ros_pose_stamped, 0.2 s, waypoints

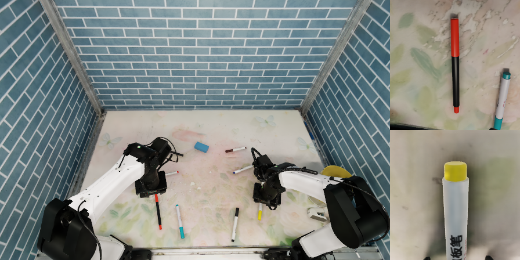R 208 -224 13, 0 0 -100, -30 -95 0, 40. L 200 198 133, -1 0 -100, 21 -98 0, 40. Camera -117 61 880, 63 -2 -77, -1 -100 1
right_pose: {position: {x: 0.2082, y: -0.2244, z: 0.0134}, orientation: {x: -0.988, y: 0.152, z: 0.001, w: 0.002}}
right_gripper: {position: 0.0397}
left_pose: {position: {x: 0.2004, y: 0.1980, z: 0.1334}, orientation: {x: -0.994, y: -0.107, z: 0.004, w: 0.001}}
left_gripper: {position: 0.0395}

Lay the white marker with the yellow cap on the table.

right_gripper: {position: 0.0043}
left_pose: {position: {x: 0.2002, y: 0.1981, z: 0.1334}, orientation: {x: -0.994, y: -0.107, z: 0.004, w: 0.002}}
left_gripper: {position: 0.0391}
